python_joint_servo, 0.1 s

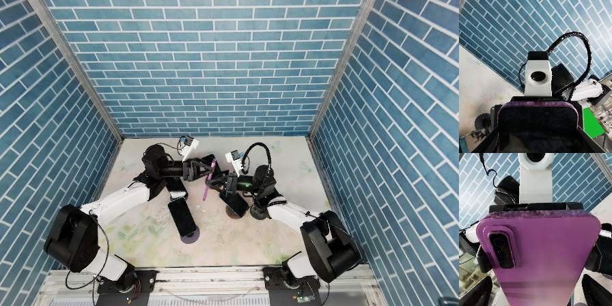R joints 26 82 39 51 -58 53, 265 -17 277, 10 99 8, 71 -1 -71, 93. L joints -26 89 59 32 63 -46, 296 -15 305, -1 -100 0, -71 0 70, 71. Camera -124 -76 884, 65 -1 -76, -2 -100 -1
right.servo_j([0.462, 1.425, 0.679, 0.897, -1.020, 0.924])
right.gripper.move(0.093)
left.servo_j([-0.460, 1.562, 1.021, 0.561, 1.108, -0.804])
left.gripper.move(0.071)

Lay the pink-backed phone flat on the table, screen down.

right.servo_j([0.464, 1.443, 0.682, 0.913, -1.018, 0.926])
right.gripper.move(0.085)
left.gripper.move(0.061)
